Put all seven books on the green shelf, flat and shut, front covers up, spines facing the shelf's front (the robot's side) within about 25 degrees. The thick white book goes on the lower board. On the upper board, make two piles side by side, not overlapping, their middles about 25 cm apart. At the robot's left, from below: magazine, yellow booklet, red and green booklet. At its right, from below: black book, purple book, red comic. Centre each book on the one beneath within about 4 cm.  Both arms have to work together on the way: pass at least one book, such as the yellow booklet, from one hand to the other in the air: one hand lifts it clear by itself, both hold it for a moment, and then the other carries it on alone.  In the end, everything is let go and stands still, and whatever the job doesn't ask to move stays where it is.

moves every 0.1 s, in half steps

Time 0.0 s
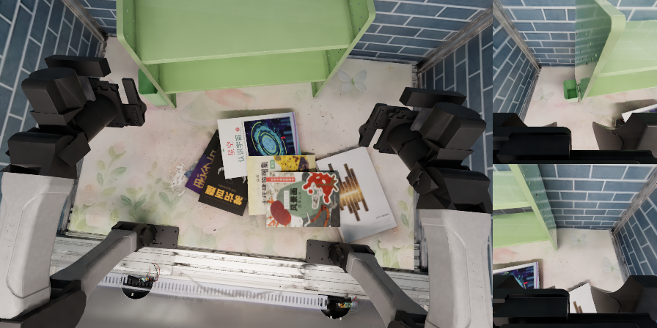C581 R582638292506569572600500491073 L429635308507567574600499491074

L558508498500520514500
L614514496499538528500
L656522489498552538495
L654532489499552546495
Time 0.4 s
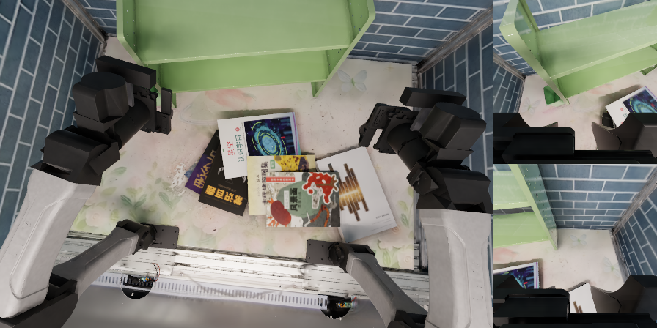C581 R582638292506569572600500491073 L446635306516567573596508472070

L641540479503550550500
L635540467508548551500
L629538450514548551496
L628536442517548548500
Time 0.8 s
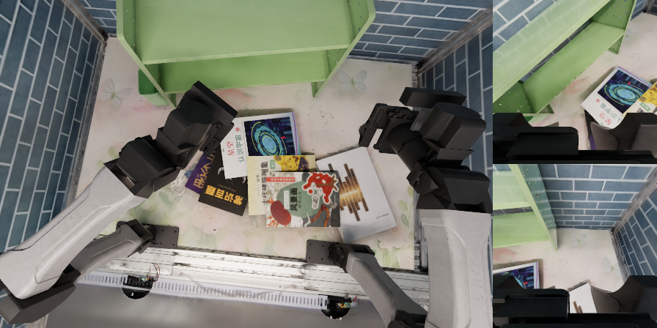C581 R582638292506569572600500491073 L476641297525569568574532441064

L619538429519546548500
L612546417521546548500
L604546406527546543496
L595548397529546541500
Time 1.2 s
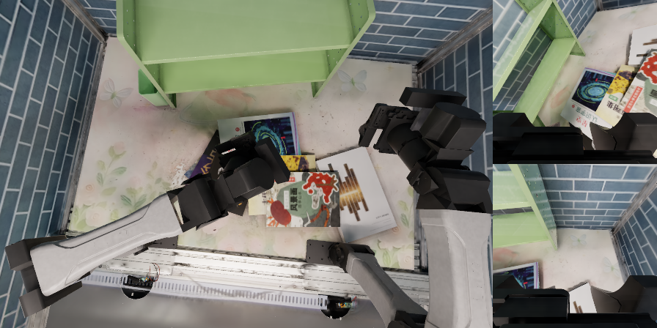C581 R582638292506569572600500491073 L500645281534565568547551428059

L576558385531544543495
L563574378531542547500
L548582372535542544500
L540580369539542540500
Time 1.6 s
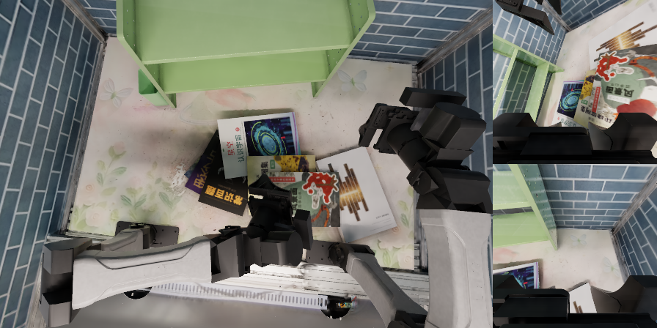C581 R582638292506569572600500491073 L515651258545559567518567428055

L523576363540542538500
L515574362542542536500
L510580372542540534496
L509584384543536529495
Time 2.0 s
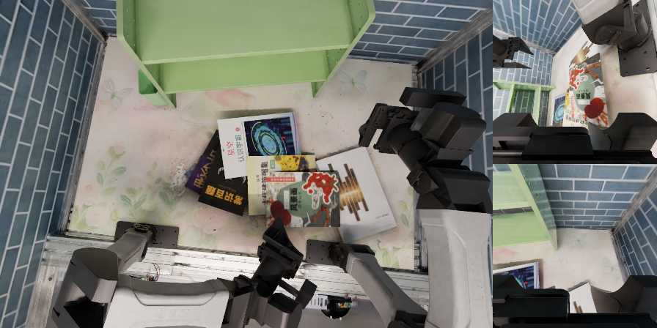C581 R582638292506569572600500491073 L523659232557552563494580440051

L503594435535524526500
L498602478529514523500
L494602515521504522500
L489602531517500522500
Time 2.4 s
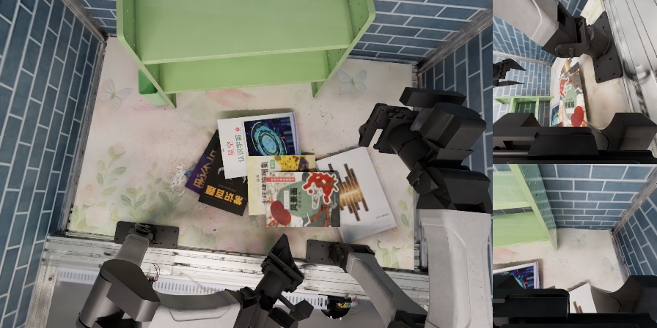C581 R582638292506569572600500491073 L528671223562547562487585449049

L483580530512500521500
L477556527512500519500
L476540517510500517500
L479534512508500515500
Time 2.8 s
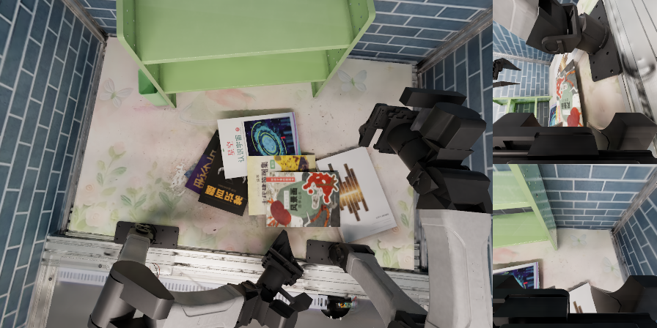C581 R582638292506569572600500491073 L528675225561547563485586451049

L477536515508500515500
L477536515508500515500
L479532512505500513500
L487520509503500508500
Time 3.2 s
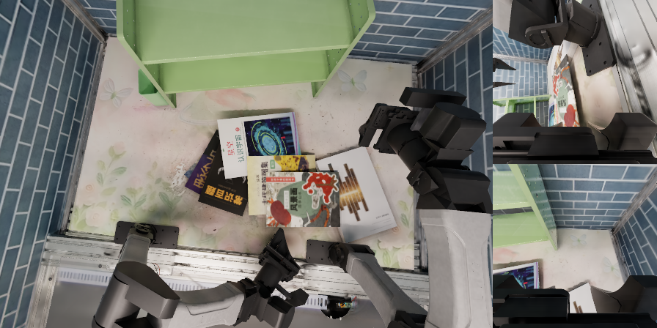C581 R582638292506569572600500491073 L525679227559549565480586453049

L494506505
hold
hold
hold
L515504512
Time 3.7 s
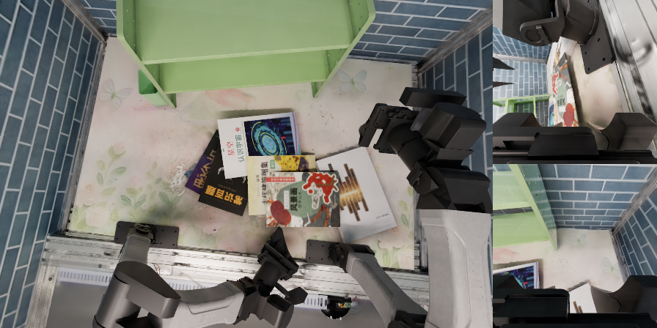C581 R582638292506569572600500491073 L525679227558549565479586453049

L529508525
L536512534
L538510532
L543504523498506502500
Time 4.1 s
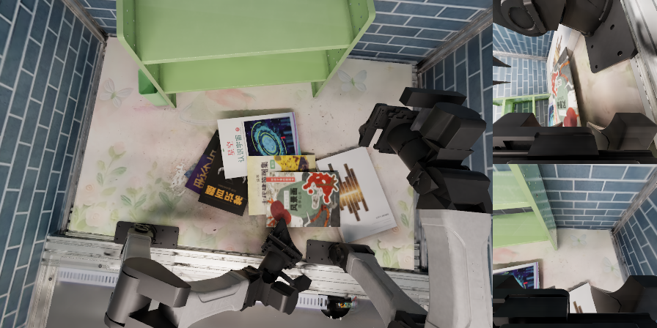C581 R582638292506569572600500491073 L528682234556549567480586454049

L549498521498506500500
L553494520498506498500
L555494520496506496500
L543492509496506496500
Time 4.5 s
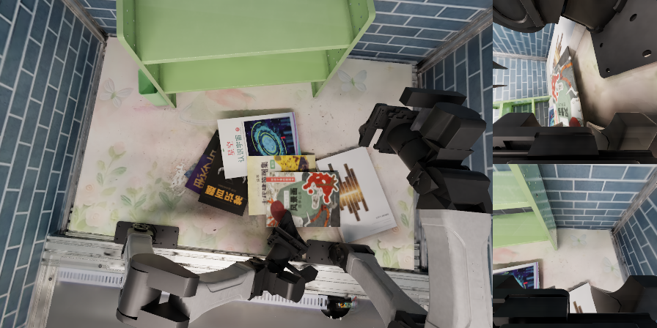C581 R582638292506569572600500491073 L532683239556549567479586454049

L532494500496506498500
L525480489507506489484
L525464485516506480484
L511456489526506479479
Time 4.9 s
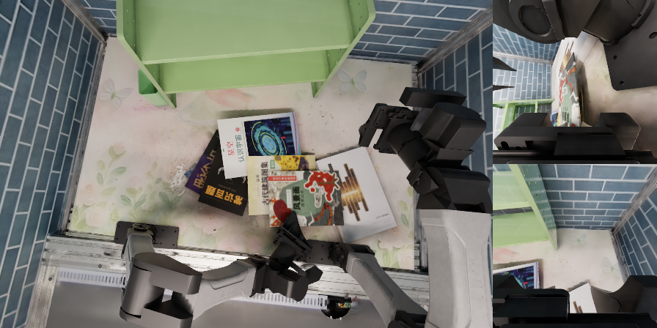C581 R582638292506569572600500491073 L537679240562541567488589456026

L493460491535504488489
L487460489539502492476
L487462489540502494487
L462460504539496506493
